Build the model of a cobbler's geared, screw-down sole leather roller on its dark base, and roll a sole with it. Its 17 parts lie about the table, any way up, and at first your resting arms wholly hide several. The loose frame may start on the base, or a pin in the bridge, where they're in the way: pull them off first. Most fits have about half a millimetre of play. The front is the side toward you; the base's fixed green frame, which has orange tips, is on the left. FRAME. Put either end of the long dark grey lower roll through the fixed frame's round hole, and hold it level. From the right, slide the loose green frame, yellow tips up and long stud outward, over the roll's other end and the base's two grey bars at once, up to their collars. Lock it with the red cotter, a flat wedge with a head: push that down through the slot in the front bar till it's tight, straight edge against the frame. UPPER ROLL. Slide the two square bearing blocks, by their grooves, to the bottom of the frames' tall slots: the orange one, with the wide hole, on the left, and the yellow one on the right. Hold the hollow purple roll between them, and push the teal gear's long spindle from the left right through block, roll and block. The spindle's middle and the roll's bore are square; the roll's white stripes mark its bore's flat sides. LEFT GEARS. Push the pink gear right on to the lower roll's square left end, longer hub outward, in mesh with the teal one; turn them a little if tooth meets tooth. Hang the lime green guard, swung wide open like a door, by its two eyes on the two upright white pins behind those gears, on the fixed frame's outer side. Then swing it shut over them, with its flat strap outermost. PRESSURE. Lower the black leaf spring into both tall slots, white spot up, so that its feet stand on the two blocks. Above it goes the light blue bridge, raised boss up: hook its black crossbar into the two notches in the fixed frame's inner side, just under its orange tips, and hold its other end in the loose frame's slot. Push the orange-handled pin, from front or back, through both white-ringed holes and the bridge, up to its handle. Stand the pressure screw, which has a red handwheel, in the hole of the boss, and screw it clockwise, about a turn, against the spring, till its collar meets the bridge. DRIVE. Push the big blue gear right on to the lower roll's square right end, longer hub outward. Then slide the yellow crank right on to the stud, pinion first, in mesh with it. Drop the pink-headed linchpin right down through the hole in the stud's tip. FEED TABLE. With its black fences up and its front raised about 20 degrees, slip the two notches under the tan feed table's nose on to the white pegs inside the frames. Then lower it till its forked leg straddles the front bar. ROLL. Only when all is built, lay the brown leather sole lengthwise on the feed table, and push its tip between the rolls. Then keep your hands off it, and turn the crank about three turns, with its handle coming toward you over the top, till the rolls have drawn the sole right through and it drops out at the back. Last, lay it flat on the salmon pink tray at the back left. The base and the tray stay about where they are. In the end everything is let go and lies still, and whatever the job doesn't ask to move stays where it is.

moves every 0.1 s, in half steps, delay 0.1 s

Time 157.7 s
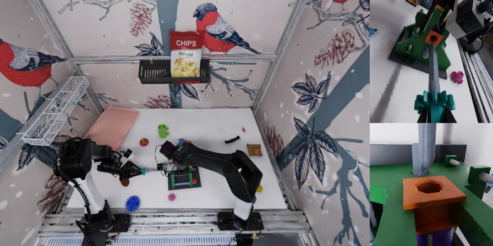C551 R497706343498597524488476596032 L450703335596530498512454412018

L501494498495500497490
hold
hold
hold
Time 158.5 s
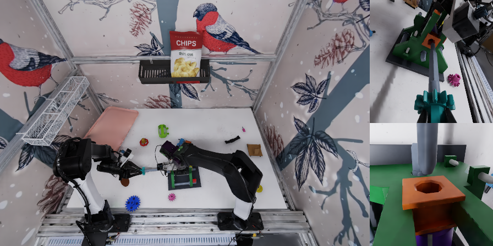C551 R497706343498597524488476596032 L450701335596528498512452413018

hold
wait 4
L505502503
L509504505
L509504505
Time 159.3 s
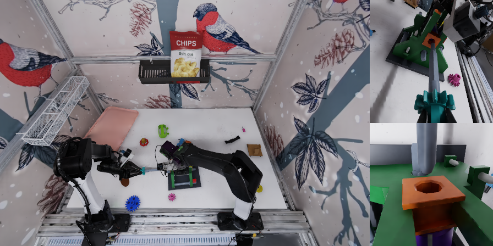C551 R497706343498597524488476596032 L450701335596528498512451413018

L506504506
L504502505
L503500504
L504500502
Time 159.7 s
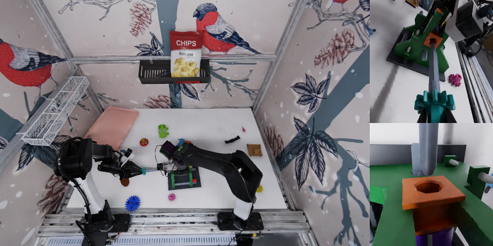C551 R497706343498597524488476596032 L450702335596528497512451414018

L504500502
hold
hold
hold
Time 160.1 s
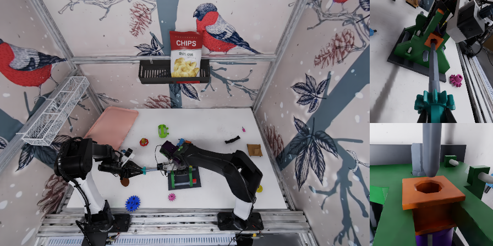C551 R497706343498597524488476596032 L451702336596528498512451413018

hold
hold
hold
hold
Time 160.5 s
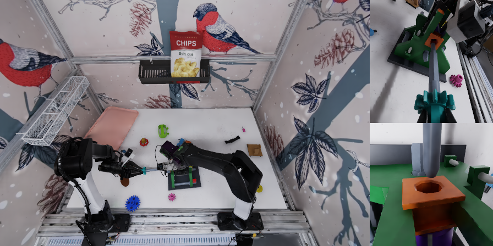C551 R497706343498597524488476596032 L451702336596528498512451414018

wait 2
L502496501
L504496500
L507498499
L509500500
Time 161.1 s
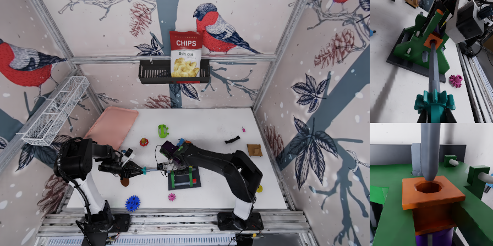C551 R497706343498597524488476596032 L451702335596528498512452413018

L508500502
L507500504
L508502506
L508504506
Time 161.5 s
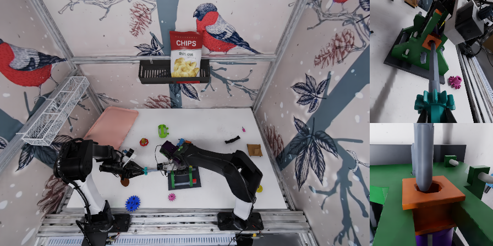C551 R497706343498597524488476596032 L453702335596528497512452413018

L513504505503496499490
L513502505
L517500507
L518502509
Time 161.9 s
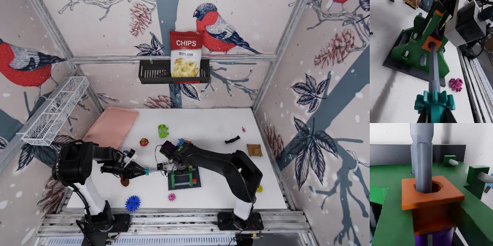C551 R497706343498597524488476596032 L455702335596528499513452413018

L514504507
L514504507
L514502507
L511502508
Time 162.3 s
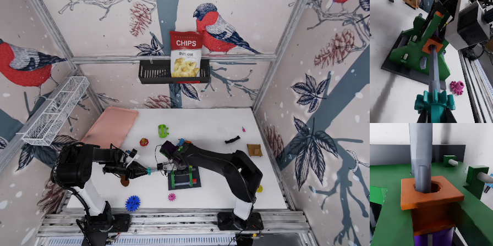C551 R497706343498597524488476596032 L457702335596528499513452413018

L513502509
L518502509
L500500500500500500490
R497502496 L500500500500500500490
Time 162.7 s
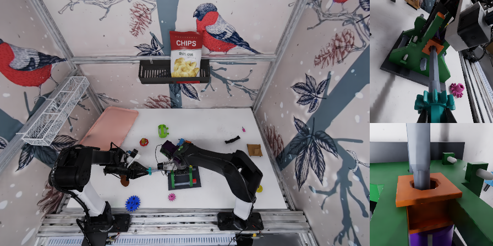C551 R498706344499597524488476596032 L458702335596528500515450415018

R497502496
R497502496
R497502496
L501502507512504499490
L498502512524506501490
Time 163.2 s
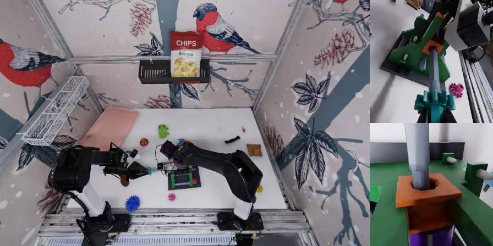C551 R498706344498597524488476596032 L458702335596529500515450414018

L498502512514506499490
L499502511499504497490
L500502509484502496490
L499502506477500497490
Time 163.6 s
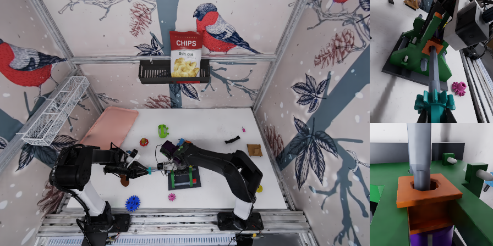C551 R498706344498597524488476596032 L458702335596529499513454412018

L499502506490500497490
L499502506507500499490
L505502507512500499490
L512502507510502498490
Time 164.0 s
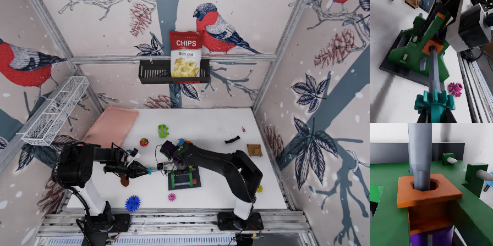C551 R498706344498597524488476596032 L458702335596528498513449415018

L517502507509502500490
L522502509507502499490
L527500510507502499490
L500500500500500500490
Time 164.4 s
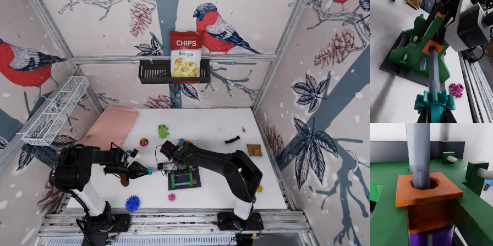C551 R498706344499597525488476596032 L458702335596528500515449415018

R496500498 L500500500500500500490
R497500496 L499500502
hold
hold
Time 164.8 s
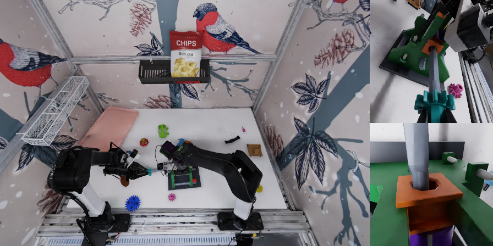C551 R498706344499597525488475596032 L458702334596529501516449416018

L503502504
L503500504
L503498508505504498490
L502494513508504497490
L503492515509504496490
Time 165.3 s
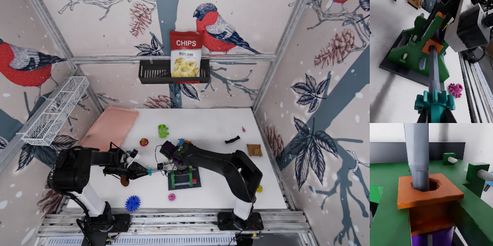C551 R498706344499597524488476596032 L458702334596529500516449415018

L504490518510506494490
R503498504 L503488520511506492490
R503498504 L503486520511504492490
R503498504 L503488511514502494490
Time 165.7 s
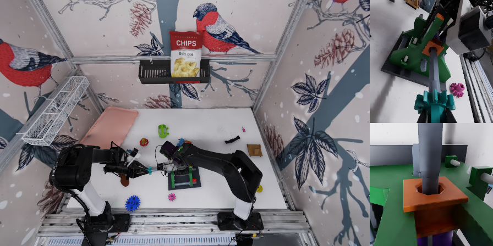C551 R497706343498597523488477596032 L458701336596529499514452413018

R503498504 L504492500519500494490
R503498504 L505492498521500495490
R503498504 L504496497518500496490
R503498504 L504500500511500497490
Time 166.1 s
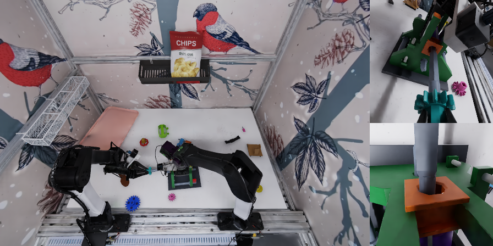C551 R497706343498597523488477597032 L458702335596530500513457410018

R503496504 L503506499
R503498504 L501510498503500499490
R503498504 L498514499495502502490
R503498504 L498518499486502501490
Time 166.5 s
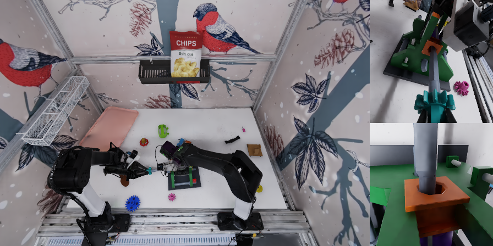C551 R497706343498597523488477597032 L458702335596529501514460409018

R503496504 L496522500481504501490
R503498504 L495516504477504501490
R503496504 L495510509476504499490
R503496504 L494506506479504500490
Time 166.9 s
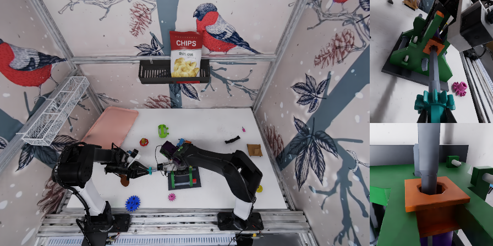C551 R497706343498597523488477597032 L458703336596527498512453413018

R503498504 L496500507487502500490
R503498504 L497496505494502499490
R503498504 L498494508
R503498504 L498492512499498497490
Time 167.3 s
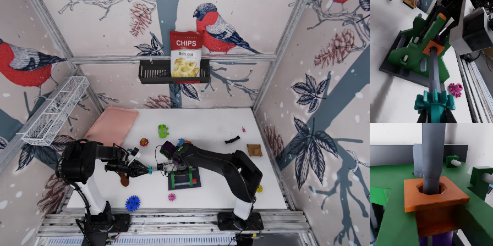C551 R497706343498597523488477597032 L458702336596527495510448415018

R503498504 L500490509506498497490
L503486506514498496490
L504482505518496496490
L507486504515496497490
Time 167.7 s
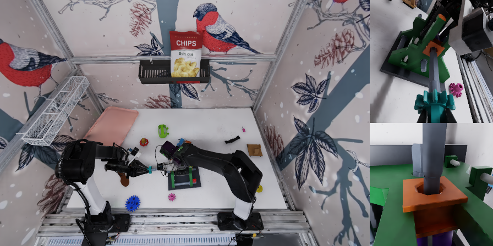C551 R497706343498597524488476596032 L458702337596527496511450414018

L511490506511498497490
L511492508505500496490
L516496508
L518498505
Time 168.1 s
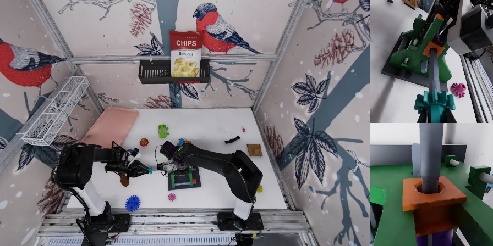C551 R497706343498597524488476596032 L459702336596529498512453412018

L514498503
L514500503501500498490
L515502501
L519502503
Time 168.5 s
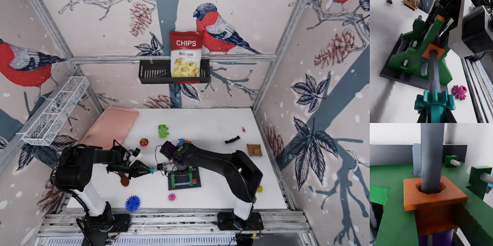C551 R497706343498597523488476596032 L461702336596528498512453412018

L519502503
L520500504
L522500505
L522500505
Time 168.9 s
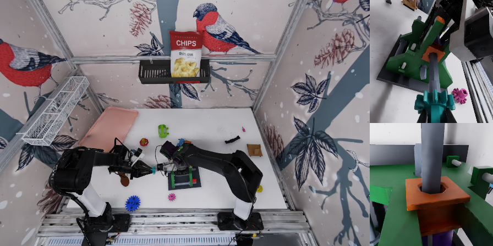C551 R497706343498597523488477597032 L463702336596528498512453413018

L522500505
L523500508
L523500508
L521500507
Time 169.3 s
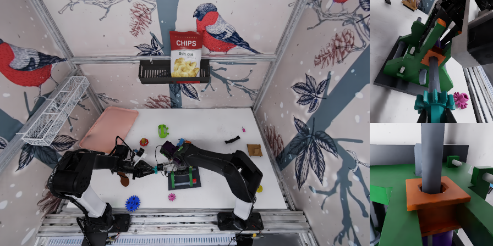C551 R497706343498597523488477597032 L466702337596528498512452413018

L515500506
L511500506506502501490
L506500506506502501490
L504500505506502501490
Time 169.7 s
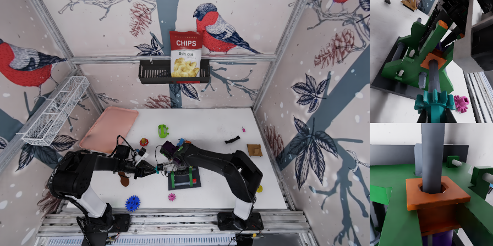C551 R497706343498597523488477597032 L468702337596528498512451414018

L504500505506502501490
L504500505506502501490
L504500505506502501490
L504500505506502501490
L503500504
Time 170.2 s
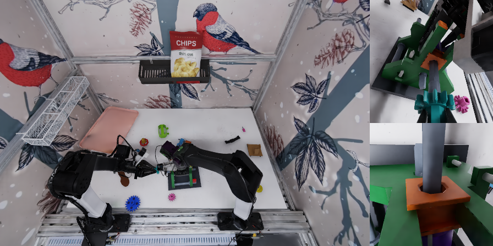C551 R497706343498597523488477597032 L468702337596528498512452413018

hold
hold
hold
hold
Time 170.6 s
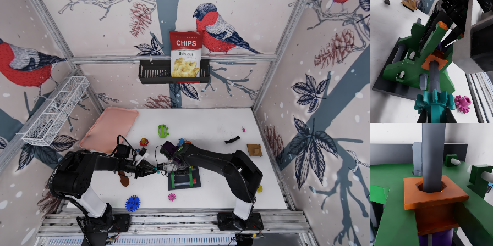C551 R498706343498597523488476596032 L468702337596528498512453412018

R498500499500500500514
L502502501
hold
R506504494497500496491
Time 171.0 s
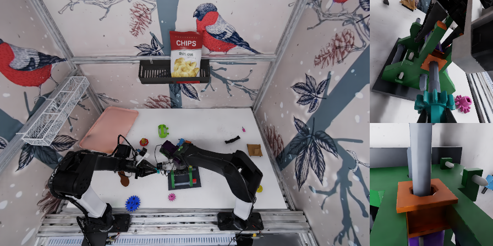C551 R497705344497597525489475596044 L469702337596529497511454412018

R506504494496500495490 L504502502
R505504496497500496494 L511502501
R504504497 L510502498
R504504497 L513502498
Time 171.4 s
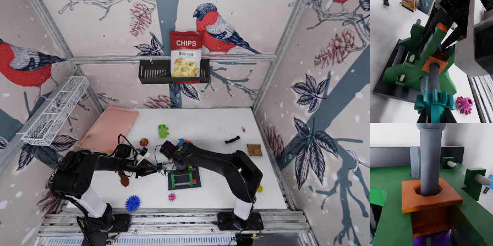C551 R497705343497597524488476596036 L470702338596529498511455411018

R504504497 L514502499
R504504497 L512502499
R504504497 L514502499
R503504499 L514502499
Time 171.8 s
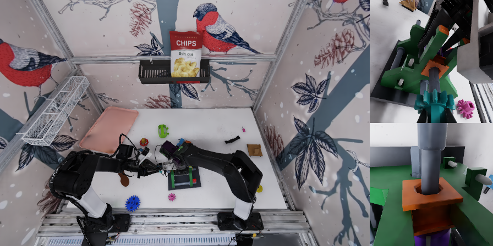C551 R497705343497597524488476596036 L472702338596529498511455411018

R503504499 L512502499
R503502499 L512502499
L513502500
L512502499
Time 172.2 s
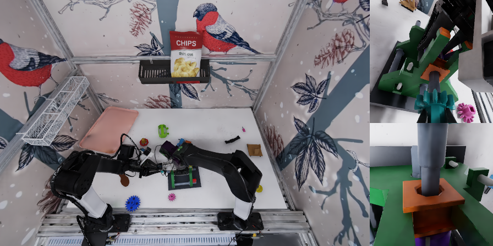C551 R497706343498597524488476596036 L474702338596529497511454412018

L513500500
L513500500
L513500500
L513500500
